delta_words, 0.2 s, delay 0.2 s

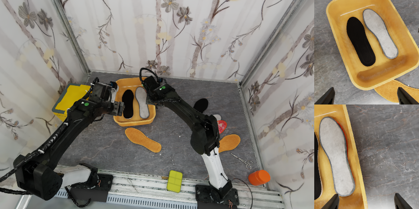R 13 746 542, 0 85 52, 99 6 -10, 72. L -196 680 459, 18 79 59, 96 -2 -26, 82. Camera 892, 2 82 57, 100 -2 0

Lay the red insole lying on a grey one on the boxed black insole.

R right 128 down 22 near 65 tipnear 15 cw 16 tipleft 8 open 10 L right 134 down 41 near 16 tipaway 1 cw 10 tipright 1 open 1
